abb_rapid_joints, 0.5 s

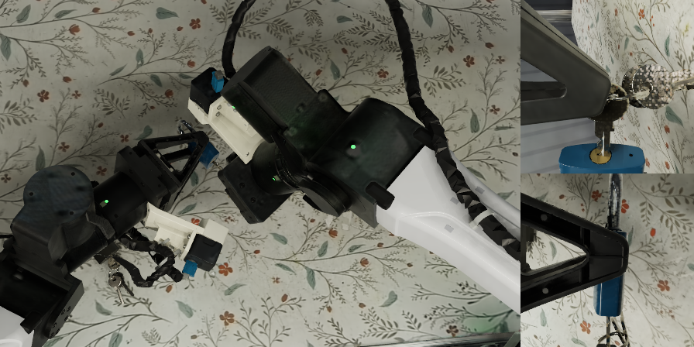R joints 42 101 82 -50 -17 10, 261 8 138, 4 46 -89, 60 -72 -34, 1. L joints -31 80 28 29 20 97, 300 54 130, 56 -75 -36, -23 28 -93, 37. Camera 164 8 760, 16 -4 -99, -9 -100 3
T_ROB_R: MoveAbsJ [42.3,100.5,82.4,-50.4,-17.1,9.5], vmax, fine, tool0;
T_ROB_R: g_MoveTo 1.1;
T_ROB_L: MoveAbsJ [-31.1,79.6,28.0,29.3,20.2,97.4], vmax, fine, tool0;
T_ROB_L: g_MoveTo 37.5;

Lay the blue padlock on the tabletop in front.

T_ROB_R: MoveAbsJ [42.2,102.6,84.9,-51.0,-17.4,10.0], vmax, fine, tool0;
T_ROB_R: g_MoveTo 0.0;
T_ROB_L: MoveAbsJ [-31.0,79.6,27.8,29.5,19.7,97.3], vmax, fine, tool0;
T_ROB_L: g_MoveTo 0.0;
